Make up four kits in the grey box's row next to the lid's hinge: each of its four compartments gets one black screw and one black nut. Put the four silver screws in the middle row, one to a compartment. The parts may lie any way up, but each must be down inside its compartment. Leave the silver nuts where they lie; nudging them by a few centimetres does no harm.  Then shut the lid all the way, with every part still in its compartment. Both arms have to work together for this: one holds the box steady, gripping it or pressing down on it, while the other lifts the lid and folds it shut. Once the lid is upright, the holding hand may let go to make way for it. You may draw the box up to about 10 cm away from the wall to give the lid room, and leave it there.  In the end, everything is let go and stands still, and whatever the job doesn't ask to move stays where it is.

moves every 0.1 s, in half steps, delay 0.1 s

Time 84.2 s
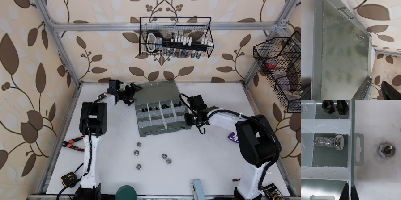C551 R553717386490587548598501519003 L480715433574547548543412520089

L510406533566532524500
L512378525578536528500
L514354519585540528500
L516340501588540527500
L518314491592540528500
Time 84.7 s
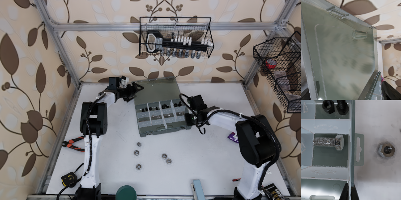C551 R553717386490587548598501519003 L481712434575547546557418490089

L521290476590538526500
L525280462586536526500
L530290441580536527500
L534310427575534528500
L540334407566532527500
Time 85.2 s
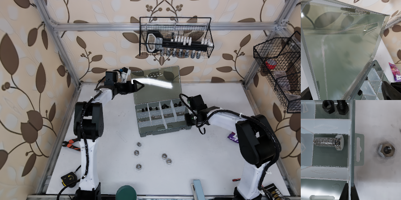C551 R553717386491587548598500519003 L482691426576544548564439454090

L543350392561530528500
L546378387544524527500
L548398388530518527500
L541426402518510524500
L530454415509506523500
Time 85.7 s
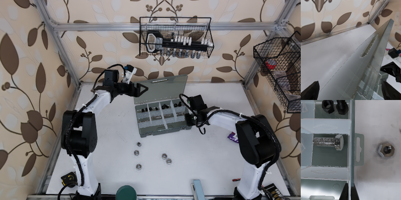C551 R553717386491588548598500520003 L490673407575545548565462434090

L515478441502502518500
L504488462501500513500
L497490479502498508500
L497488483501498506500
L494486487
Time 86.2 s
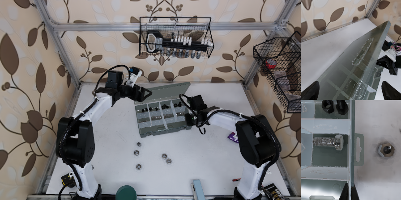C551 R553717386491588547598500520003 L492672400573549547566466433090

L496484488
L496484488
L496484488
L496484488
L498484492
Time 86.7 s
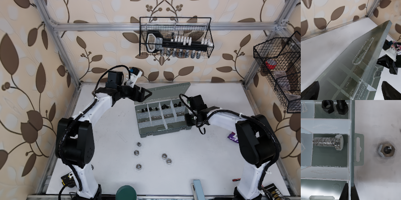C551 R553717386491588547598500520003 L492671399572551547567467433090

L499490497
hold
hold
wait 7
R500496500500500500524
R500496500500500500524
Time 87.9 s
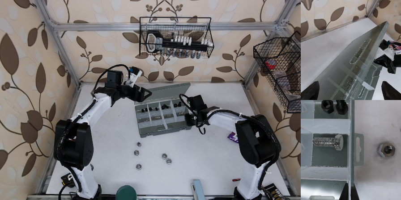C551 R553717386491588547598500520008 L492670398572551547567467433090

R502478489500500500517
R507458483
R519436472 L501500498
R525416466505504503500 L503502492501500503500
R550426464505504503500 L509508468497500508500
